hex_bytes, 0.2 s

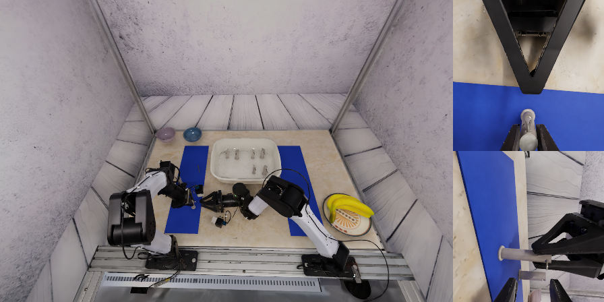R -135 814 392, -100 6 -4, -6 -100 3, 27. L -191 805 393, 45 89 2, 6 0 -100, 13. Camera 862, -3 76 65, 100 4 0

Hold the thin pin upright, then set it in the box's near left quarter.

8338756A27FE76A7FEC638077E677981080180BFFF
